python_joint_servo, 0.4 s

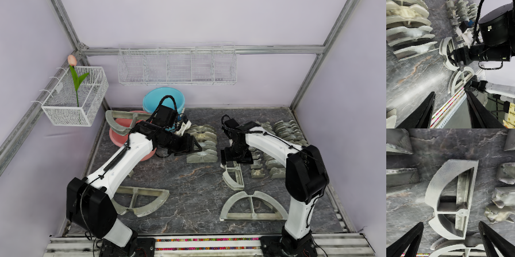R joints 28 110 86 -64 0 27, 321 -133 74, 2 1 -100, 0 -100 -1, 90. L joints -27 89 82 -51 33 -24, 297 51 224, 14 -69 -71, -25 -72 65, 53. Camera -122 62 864, 64 -1 -77, -1 -100 0
right.servo_j([0.489, 1.923, 1.497, -1.122, 0.004, 0.478])
right.gripper.move(0.090)
left.servo_j([-0.472, 1.552, 1.433, -0.898, 0.583, -0.425])
left.gripper.move(0.053)

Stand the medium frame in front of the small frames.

right.servo_j([0.492, 1.953, 1.417, -1.012, 0.007, 0.486])
right.gripper.move(0.091)
left.gripper.move(0.054)
